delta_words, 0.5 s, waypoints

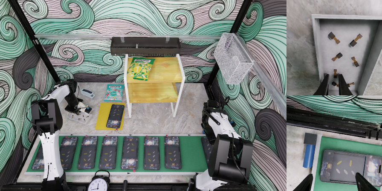R 377 791 385, 42 91 1, 16 -6 -98, 76. L -417 866 589, 0 100 -1, -35 -1 -94, 16. Camera 887, 0 76 65, 100 -1 0

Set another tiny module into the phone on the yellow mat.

R left 1 away 1 tipaway 0 open 1 L down 4 near 2 tipaway 0 open 1
